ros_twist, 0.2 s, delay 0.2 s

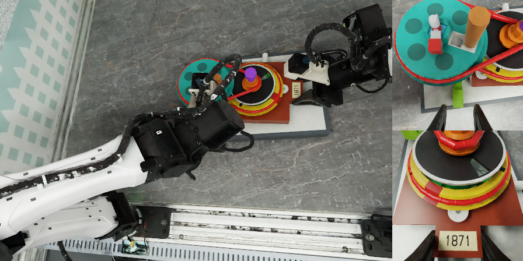R 315 -86 50, 1 73 -68, 100 -1 0, 50. L 216 110 108, 58 -5 -81, -8 -100 1, 29. Camera -1 3 712, 31 21 -93, 7 -98 -20

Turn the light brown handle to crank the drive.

right_twist: {linear: {x: 0.000, y: 0.000, z: 0.000}, angular: {x: 0.00, y: 0.00, z: 0.00}}
right_gripper: {position: 0.009}
left_twist: {linear: {x: 0.079, y: 0.005, z: 0.078}, angular: {x: -0.08, y: -0.25, z: -0.49}}
left_gripper: {position: 0.034}
